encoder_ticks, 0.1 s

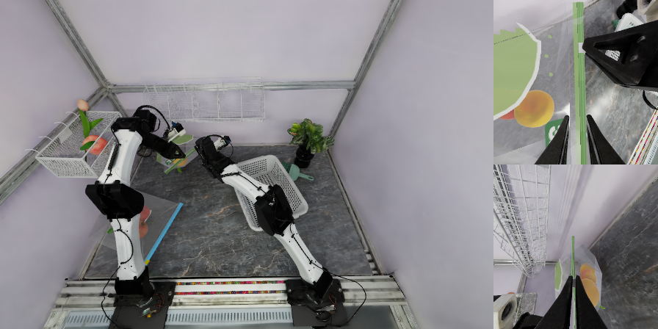R joints 43 141 130 -6 17 82, 546 136 214, 87 39 -30, -16 -34 -93, 7. L joints 0 133 147 -88 31 37, 485 225 214, 24 -53 -82, -67 -69 25, 21. Camera -52 -61 791, 64 -1 -77, -2 -100 0
2540,3657,3523,1978,2241,2978,7,2053,3564,3719,1049,2401,2464,21

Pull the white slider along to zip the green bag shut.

2539,3659,3525,1975,2249,2976,2,2054,3570,3727,1037,2408,2478,16
